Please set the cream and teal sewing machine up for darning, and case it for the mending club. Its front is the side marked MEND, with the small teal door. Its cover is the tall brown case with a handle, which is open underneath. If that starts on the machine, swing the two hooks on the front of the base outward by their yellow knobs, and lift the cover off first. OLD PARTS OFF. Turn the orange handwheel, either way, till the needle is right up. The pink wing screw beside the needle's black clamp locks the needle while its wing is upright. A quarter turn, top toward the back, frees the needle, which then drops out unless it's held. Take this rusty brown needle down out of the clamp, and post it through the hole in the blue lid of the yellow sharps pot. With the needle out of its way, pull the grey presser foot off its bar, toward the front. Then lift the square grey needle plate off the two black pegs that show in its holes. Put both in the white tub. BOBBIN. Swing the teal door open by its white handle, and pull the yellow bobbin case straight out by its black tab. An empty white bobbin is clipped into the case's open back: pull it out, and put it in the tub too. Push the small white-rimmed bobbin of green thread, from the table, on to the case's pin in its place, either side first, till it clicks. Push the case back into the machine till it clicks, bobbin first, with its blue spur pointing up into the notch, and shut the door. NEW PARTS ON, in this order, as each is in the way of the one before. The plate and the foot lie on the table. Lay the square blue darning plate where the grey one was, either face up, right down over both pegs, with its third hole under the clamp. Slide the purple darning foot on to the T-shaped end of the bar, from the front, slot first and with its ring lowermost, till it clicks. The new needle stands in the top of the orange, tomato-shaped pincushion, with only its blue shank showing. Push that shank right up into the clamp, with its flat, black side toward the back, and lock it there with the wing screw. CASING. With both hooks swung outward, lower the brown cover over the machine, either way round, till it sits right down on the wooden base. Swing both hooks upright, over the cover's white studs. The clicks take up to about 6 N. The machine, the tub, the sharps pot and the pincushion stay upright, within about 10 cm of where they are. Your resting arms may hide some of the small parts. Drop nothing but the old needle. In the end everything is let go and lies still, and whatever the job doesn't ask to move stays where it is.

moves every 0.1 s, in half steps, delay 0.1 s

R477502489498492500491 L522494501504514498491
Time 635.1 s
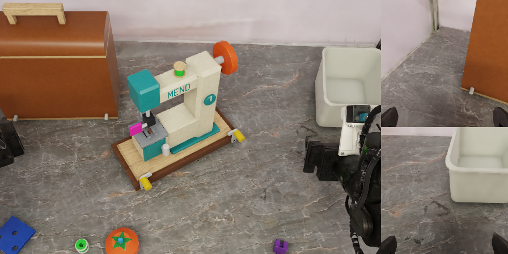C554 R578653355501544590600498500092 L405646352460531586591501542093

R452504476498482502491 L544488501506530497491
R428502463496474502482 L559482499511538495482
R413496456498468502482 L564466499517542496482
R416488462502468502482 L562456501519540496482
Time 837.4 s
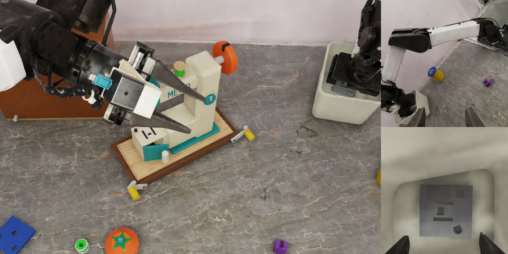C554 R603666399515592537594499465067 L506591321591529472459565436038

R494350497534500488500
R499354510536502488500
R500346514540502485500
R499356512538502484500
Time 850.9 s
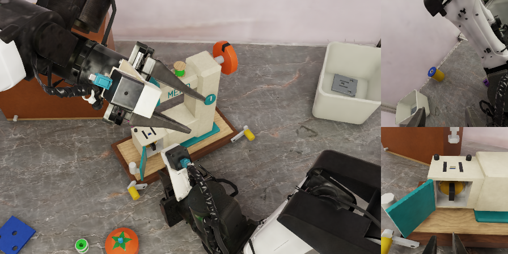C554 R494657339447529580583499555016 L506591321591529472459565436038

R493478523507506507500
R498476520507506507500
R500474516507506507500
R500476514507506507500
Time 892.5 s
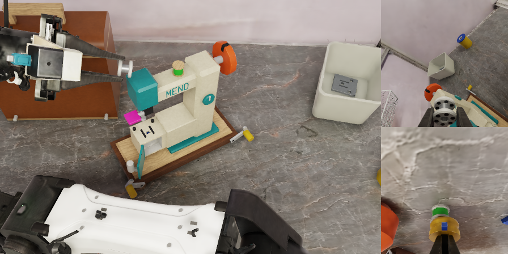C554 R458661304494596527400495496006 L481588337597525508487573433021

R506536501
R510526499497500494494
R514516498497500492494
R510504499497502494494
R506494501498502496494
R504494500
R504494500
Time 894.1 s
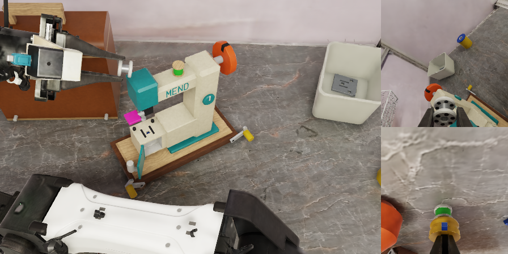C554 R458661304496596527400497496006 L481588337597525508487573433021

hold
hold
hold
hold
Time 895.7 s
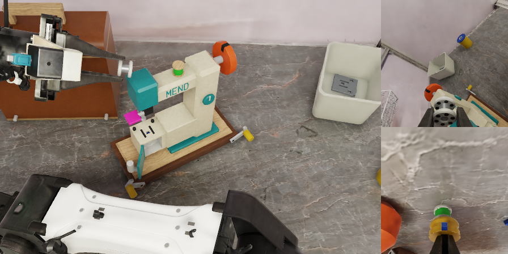C554 R458661304496596527400497497006 L481588337597525508487573433021

R508536497497498492494
R508536497497498492494
R509536495497498492494
R509536495497498492494
R509534495497500494494
R508534497497500494494
R508534497497500494494
R508534497497498492494
R509534495497498492494
R509534495497498494494
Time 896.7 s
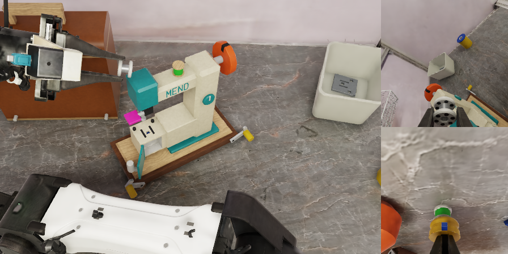C554 R458661304497596527400497497006 L481588337597525508487573433021

R509534495497500494494
R509534495497496492494
R511534495497490490494
R511532495497488490494
R511532495497484488494
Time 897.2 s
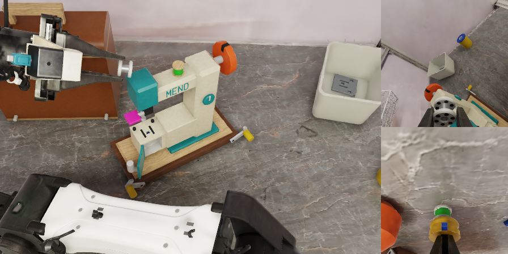C554 R458661304496596527400498495006 L481588337597525508487573433021

R511532495497484488494
R513530495497482488494
R513530495497482488494
R513530495497482488494
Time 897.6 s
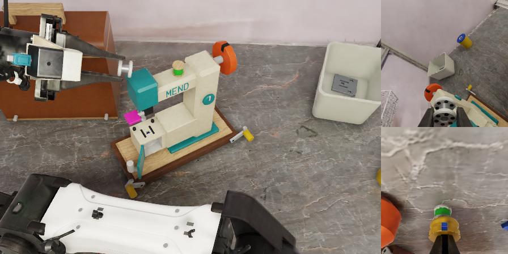C554 R458661304496596527401500488006 L481588337597525508487573433021

R513530495497486488494
R513530495497492490494
R513530495497494490494
R513528495497496492494
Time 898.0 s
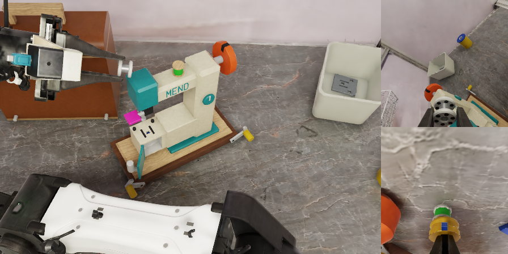C554 R458661304496596527401501484006 L481588337597525508487573433021

R513530495497496492494
R511530495497496492494
R513530493497498492494
R513530493497498492494
R513530495497498492494
R513530495497498492494
R513530495497498492494
R513530495497498492494
R513530495497498492494
R511522495498504496494
R508516497498510500494
R508510497498514502494
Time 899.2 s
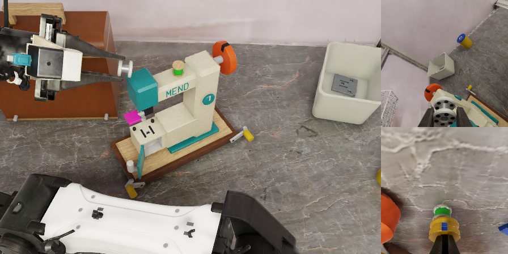C554 R458661304496596527401500484006 L481588337597525508487573433021

R506504499500518504494
R506500497499520506494
R506496499499520508494
R506496499499514506494
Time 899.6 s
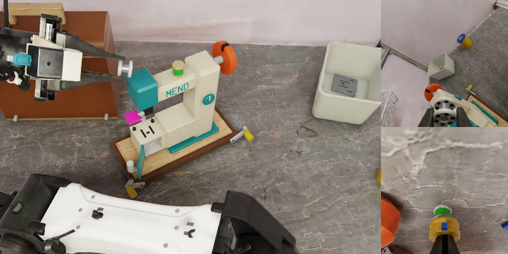C554 R458661304496596527400498492006 L481588337597525508487573433021

R506496499500510504494
R504496498
R506496499
R504496498
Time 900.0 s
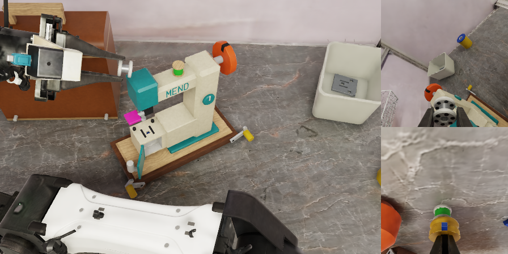C554 R458661304496596527400497496006 L481588337597525508487573433021

R504496498
R504496498
R504496498
R504496498
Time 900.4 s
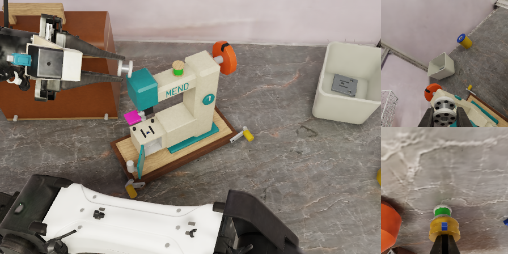C554 R458661304495596527400496497006 L481588337597525508487573433021

R504496498
R502496498
R502496498
R500496500
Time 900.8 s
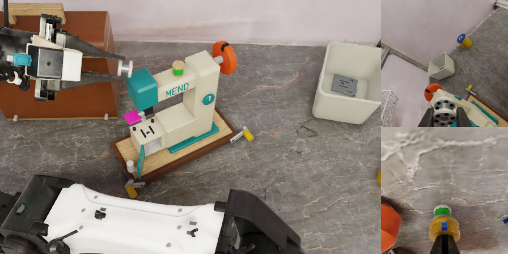C554 R458661304495596527400496497006 L481588337597525508487573433021

R502496500
R500496500
R500496498
R500496498
hold
hold
R502496502
R502496504
R502496502
R502496500
R500496500
R500496500
R500496500
R500496500
R500496500
R500496500
R500496500
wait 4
R502496502
R501496506
R501496506
R501496506
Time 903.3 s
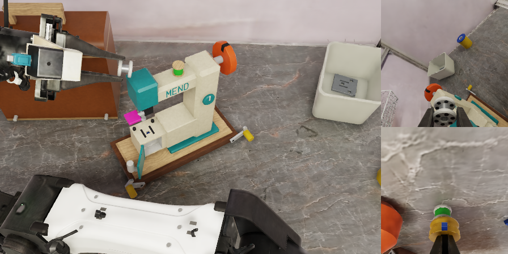C554 R459661304495596526400496497006 L481588337597525508487573433021

R499496506
R499496506
R499496506
R499496506
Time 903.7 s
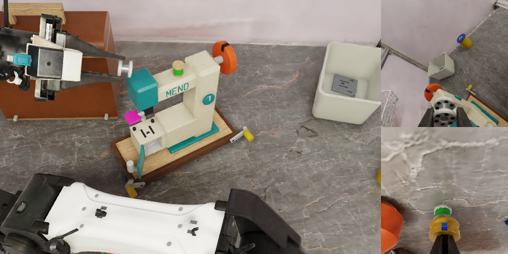C554 R459661304496596526400497496006 L481588337597525508487573433021

R497496506
R496496504
R498496504
R496496504
R494498501
R494496501
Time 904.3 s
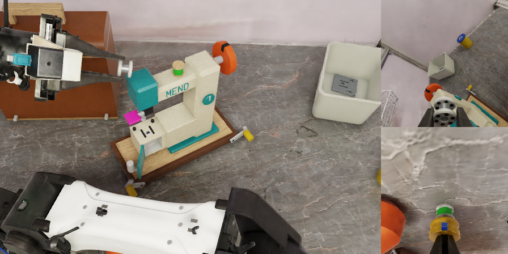C554 R459661304496596526400497497006 L481588337597525508487573433021

R494498499
R494500499
R496504500
R498508500500498500494
R500512498
R500516498498500496494
R502522496
R502526498
